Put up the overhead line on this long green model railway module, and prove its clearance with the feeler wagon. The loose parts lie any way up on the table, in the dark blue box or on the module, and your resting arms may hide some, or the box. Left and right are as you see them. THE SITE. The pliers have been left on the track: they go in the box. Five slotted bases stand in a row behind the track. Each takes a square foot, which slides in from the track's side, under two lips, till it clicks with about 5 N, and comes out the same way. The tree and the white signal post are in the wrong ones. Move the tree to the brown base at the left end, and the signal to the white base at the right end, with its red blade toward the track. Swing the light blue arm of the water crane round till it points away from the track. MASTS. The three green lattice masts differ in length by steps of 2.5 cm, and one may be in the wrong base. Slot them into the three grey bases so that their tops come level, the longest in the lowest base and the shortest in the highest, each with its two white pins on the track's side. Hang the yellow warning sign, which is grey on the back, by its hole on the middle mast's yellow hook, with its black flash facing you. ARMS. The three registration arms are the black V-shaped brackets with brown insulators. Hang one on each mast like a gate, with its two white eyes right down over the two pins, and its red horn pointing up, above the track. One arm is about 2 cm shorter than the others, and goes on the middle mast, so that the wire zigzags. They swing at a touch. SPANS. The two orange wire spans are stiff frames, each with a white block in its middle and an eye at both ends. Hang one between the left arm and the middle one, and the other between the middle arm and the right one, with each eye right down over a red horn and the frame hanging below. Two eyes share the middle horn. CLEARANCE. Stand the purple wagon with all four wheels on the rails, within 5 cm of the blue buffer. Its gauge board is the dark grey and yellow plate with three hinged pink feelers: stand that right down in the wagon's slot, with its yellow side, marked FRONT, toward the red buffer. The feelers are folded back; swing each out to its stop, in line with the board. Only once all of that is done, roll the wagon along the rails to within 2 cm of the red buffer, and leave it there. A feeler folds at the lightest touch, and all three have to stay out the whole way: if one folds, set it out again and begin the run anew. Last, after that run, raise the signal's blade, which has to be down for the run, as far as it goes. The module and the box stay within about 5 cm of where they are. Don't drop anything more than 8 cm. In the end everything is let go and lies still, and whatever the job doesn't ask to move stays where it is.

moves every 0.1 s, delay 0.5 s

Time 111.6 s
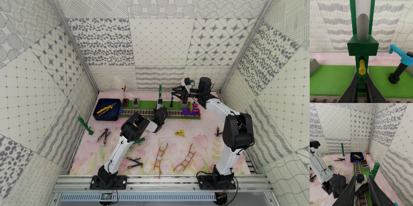C550 R532646396403507523522492597030 L513703420502511599600500498016

L499503501
L499503501
L499503500
L499503500
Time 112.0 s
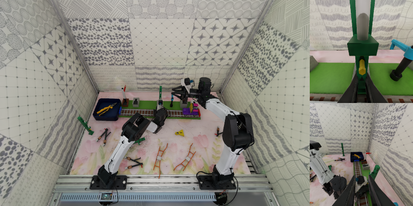C550 R531646397403507523522492597030 L513706420502512599600501498016

L499503500
L499503500
L499503500
L499503500
L499502500
L499502500
L499503500
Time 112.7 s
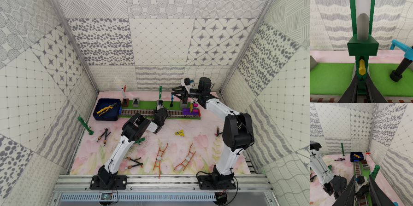C550 R532646397403507523522492597030 L513706421502512599600500498016

L499502500
L499504503
L500506507500501500490
L500506510
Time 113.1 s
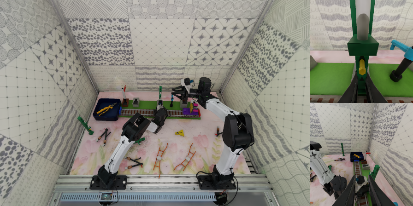C550 R532646397403507523522492597030 L513706421502511599600499498016

L500506511
L500507509
L501506508
L501506507499501502490
L502505508
L502503508
L502502511500501502490
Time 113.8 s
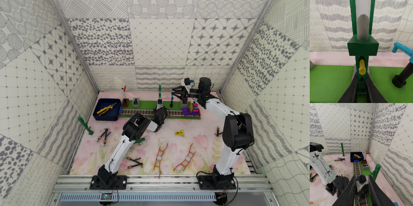C550 R532646397403507523522492597030 L513706424502509600600498498016

L502502508
L502502505
L501502502
L501502502
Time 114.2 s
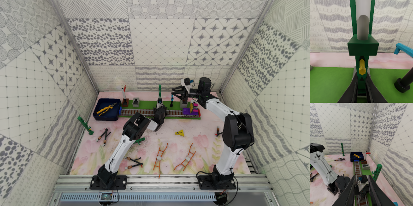C550 R532646397403507523522492597030 L513706426502509600600498498016

L502502501
L501502501
L501502501
L501502501
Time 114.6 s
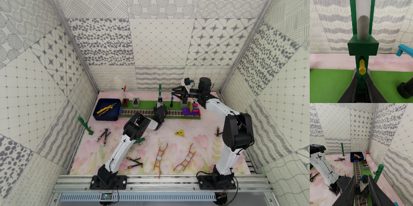C550 R532646397403507523522492597030 L513706428501508600600499499016

L501502500
L501502499
L501502499
L501502499
L501502499
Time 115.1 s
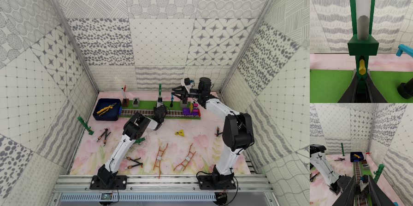C550 R532646397403507523522492597030 L513706428502508600600499498016

L501502501
L501501504500499500490
L501500507
L501499508501499500490
L501499508
L501498509
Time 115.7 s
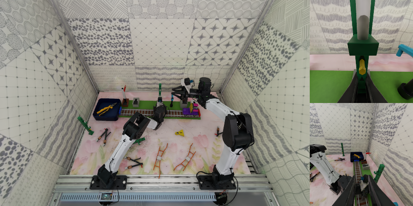C550 R532646397403507523522492597030 L513706429503508600600499497016

L501497509501501500490
L501497509
L501497506
L501497503
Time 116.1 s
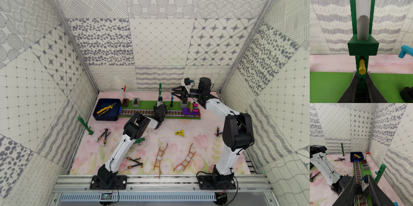C550 R532646397403507523522492597030 L513706431501508600600500499016

L501497503
L501497503
L501497503
L501497503
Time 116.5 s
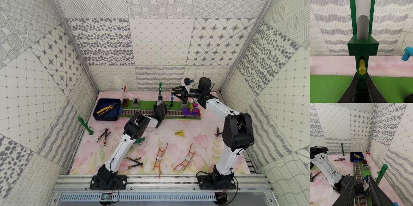C550 R532646397403507523522492597030 L513706433501508600600500499016

L501497503
L501497503
L501497503
L501497503
L501497503
L501497503
L501497503
R513499492502503497500 L500497501
R525498484504507495500 L500497500499501499490
R536495477506510494500 L500497499498501499490
R541488474510511492500 L500498499498501500523
R541486476514511491500 L500498499498501500523
R540495478513510490500 L499497499498501500520
R539508483510510489500 L499494496
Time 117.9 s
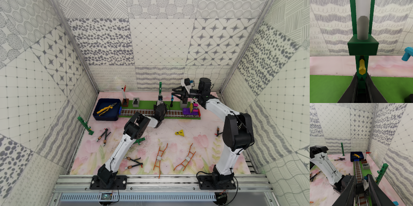C550 R533649396403509524523493597030 L513706433501508600600500499016

R539515488509510489500 L500494492
R539517490509509488500 L501494488
R526509492508506491500 L500494489
R525508494508505490500 L500493487
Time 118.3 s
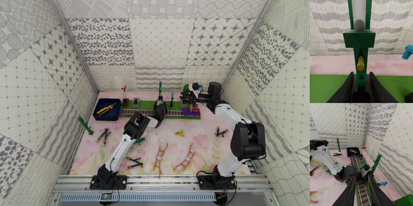C550 R546649390408514536534486593030 L514707433502509600600501498037

R526510496508504490500 L499492485
R533516497508506489500 L499491481
R525511497506504491500 L501490484
R523514498506503491500 L493483479501496499508
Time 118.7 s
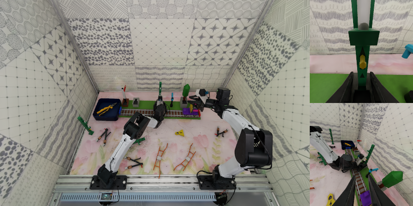C550 R559655387414521547543478588030 L513707433502510600600500498038

R523516501506503490500 L483476473501492499508
R530524504505504490500 L475470466501489499505
R523521503503503492500 L481467475503490498500
R521525505502502492500 L479461477505489496500
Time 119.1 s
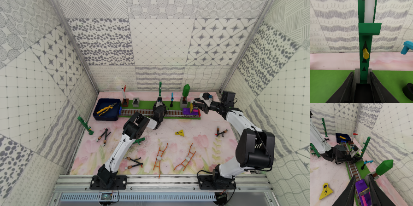C550 R567660387419525553546471584030 L512708430503511599600500497038

R521525507503502492500 L476458475507489495500
R527529510503503491500 L470459467506487495500
R520521508502502493500 L479460476507490494500
R518520511503501492470 L478459476508489493500
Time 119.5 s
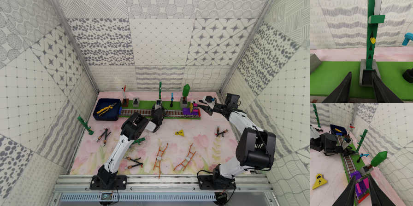C550 R576665388425529559548463580030 L508710423499515599600504500045

R518520515505501492470 L475461474508489494500
R523524520505501491488 L468464467507487495500
R520514518505501493500 L477466476508490494500
R518509519507501492500 L475465476508489494500
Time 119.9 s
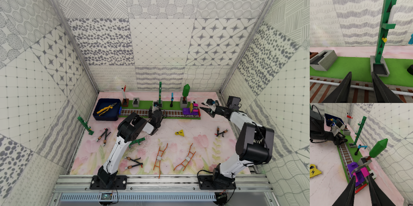C550 R584676390430535562549460578030 L500706414490517598599507509046

R517507519507500492500 L471467474508488494500
R520513521507500492500 L464469468506486495500
R519515519505501493500 L462468467507484494500
R515513515505501494500 L461469468507484494500
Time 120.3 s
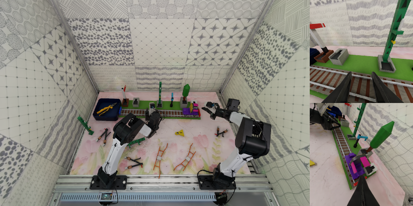C550 R590687393433541562548460578000 L493702406482517597598507517046

R511508514506500494500 L459473467507483495500
R508500512506499495500 L470478475506487496500
R505499511505499496500 L468480476505487496500
R502499510505499497500 L465480474505486496500
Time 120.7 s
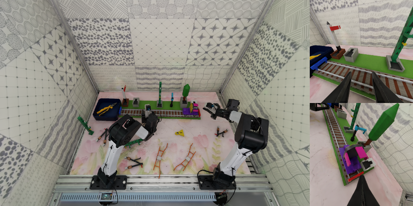C550 R594693397437544564547456577000 L484698399473516595596507526046

R500501510505499497500 L458481469505484497500
R497503509504499498500 L455483468505483497500
R494503507504498498500 L452486469504482497500
R493503505503499499500 L450488468504481498500
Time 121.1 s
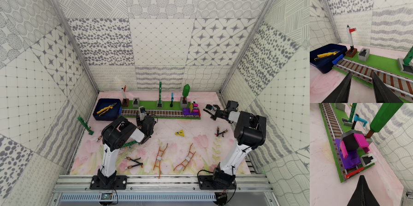C550 R597699399439546565546454576000 L475695392463515592593505537046

R490505503 L450488469504481498500
R488507502 L451490468503481499500
R488508502 L451492469503481499500
R491505502 L451494469503481499500
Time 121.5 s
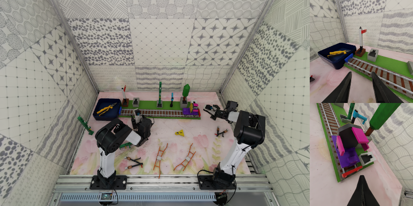C550 R598701401440546566545451575000 L465692384453514587588504547046

R494501502 L450496469503481500500
R495499502 L450497469503481500500
R496499501 L451499471503481501500
R495499501 L452500472503481500500
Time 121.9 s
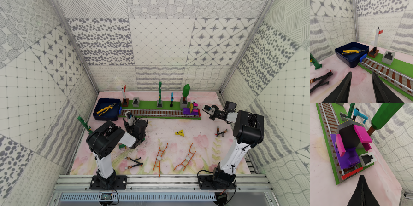C550 R597702401441545567545449574000 L453691377442514580581503559046

R495499500 L452501473503481501500
R495500500 L452503476503482501500
R496500500 L453506480504482501500
L458506484504483501500
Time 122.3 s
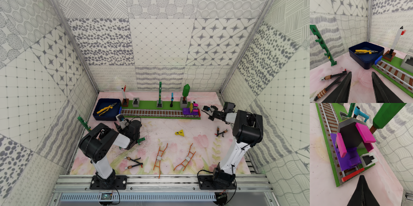C550 R596704402441545567545449574000 L437692369428514568569503572046

L460510487503484501500
L462509487503485501500
L468507489504488501500
L474504491504491501500
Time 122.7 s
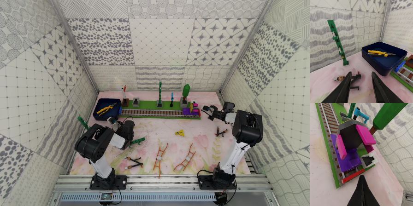C550 R595704402441545567544449574000 L424694364419515556557504582046

L479502493504493500500
L485499494504495500500
L487499494503496501500
L488500495502497501500
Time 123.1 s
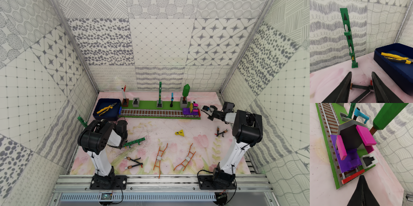C550 R595704402441545567544449574000 L408700360409514539540504591046

L490500494502497501500
L491497495502498501500
L492496497
L491497498
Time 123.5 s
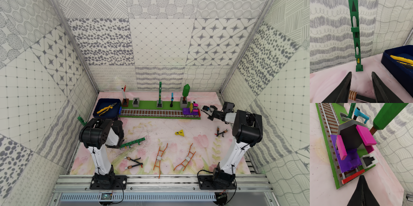C550 R595704402441545567544449574000 L402702359407514533534502594046

L490497498
L494496498
L494495498
L493495499
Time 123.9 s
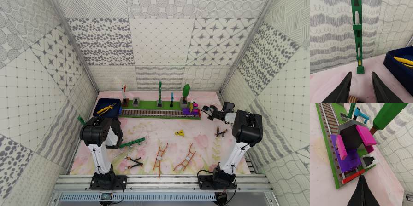C550 R595704402441545567544449574000 L399703358406514531532502595046

L494496498
L496496498
L499495498
L499495498
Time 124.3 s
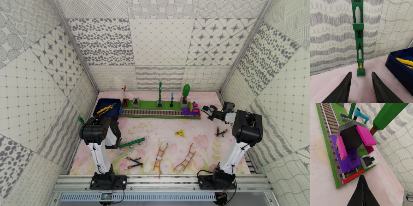C550 R594704402440545567544449574000 L396703359406514531532502595046

L499495497
L499496497502498501500
L499496497
L499497496
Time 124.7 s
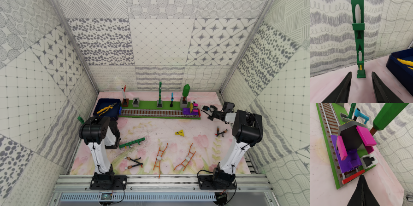C550 R594704402440545566544449574000 L395703359406514531532503595046

L499498496
L499499496
L500499497
L500500497
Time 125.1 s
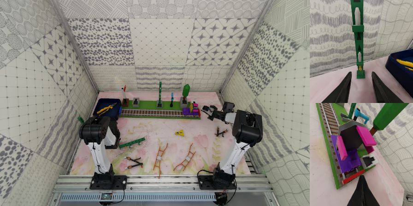C550 R594704402440545566544449574000 L395703359406513532532502595046

hold
hold
hold
hold
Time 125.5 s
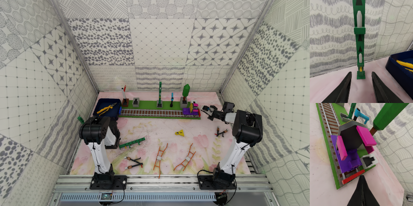C550 R594704402440545566544449574000 L394702359406513531531501595046

hold
L501499502501500500500
L501498503502499500500
L501498503
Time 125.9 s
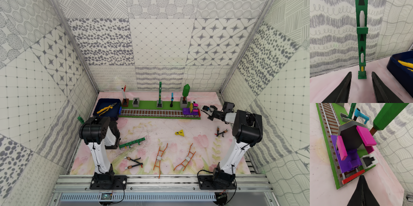C550 R594704402440545566544449574000 L394702358405513530530501595046

L501498503
L500499504
L500499504
L500499504
L501500503
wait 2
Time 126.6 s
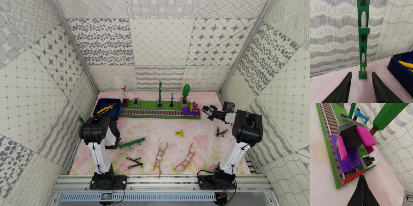C550 R594704402440545566544449574000 L394702358405512529529501596046

hold
hold
L492501502
L486502504
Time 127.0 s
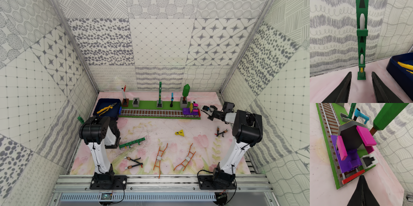C550 R594704402440545566544449574000 L394702359405512529529500596046

L487502505
L486502507
L489501508
L489501508
L491501507
L492500507500503500500
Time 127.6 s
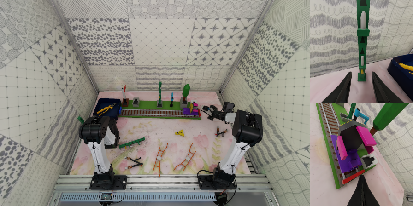C550 R594704402440545566544449574000 L392702359405512527527500596046

L492500507
L491501507
L491501506
L494501505
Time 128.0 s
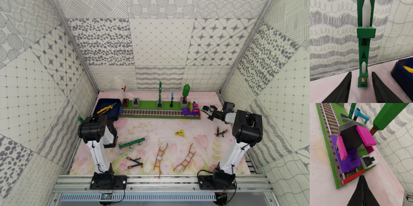C550 R594704402440545566544449574000 L389703360404512527527500596046

L497500505500503501500
L499500505500503501500
L499500504
L499499504
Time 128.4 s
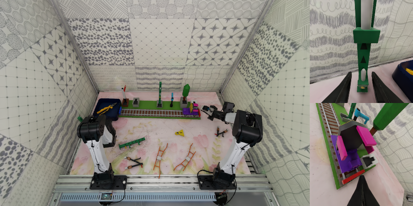C550 R594704402440545566544449574000 L386703361404512527527500596046

L499499503
L499499502
L500500501
hold
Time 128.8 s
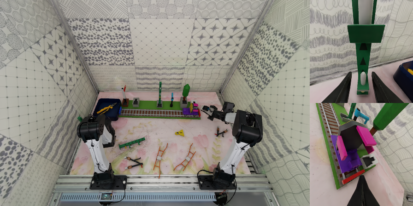C550 R594704402440545566544449574000 L385703361405512527527501596046

hold
hold
hold
L500501499500500500460
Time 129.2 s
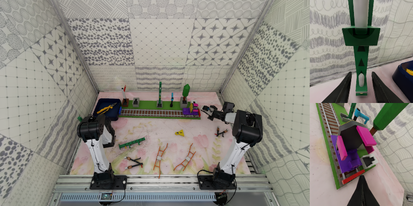C550 R594704402440545566544449574000 L384703362405512529529500596046

L500501499500500500460
L500501499500500500474
L500501499500500499485
L500501499500500499485
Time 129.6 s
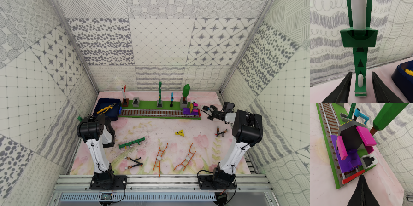C550 R594704402440545566544449574000 L385703362405511529529500596046

L500501499500500499485
hold
hold
hold
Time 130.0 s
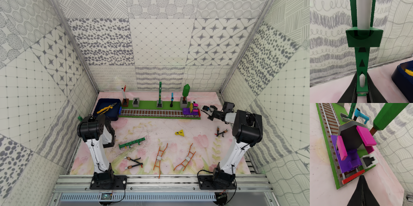C550 R594704402440545566544449574000 L385703362405511529529500596016

hold
L501495499
L501489500
L501477500
L501464501
L514453513502507501490
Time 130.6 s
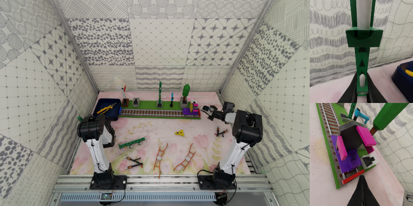C550 R594704402440545566544449574000 L384703362405511529529499596016

L528450525502515501490
L541452533500521501490
L549453538499525502490
L546459536499524502490
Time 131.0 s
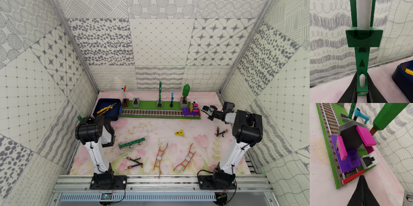C550 R594704402440545566544449574000 L385702362405514529529502596016

L541463533500521502490
L537469530500519502490
L537471530501519502490
L539469531503520502490
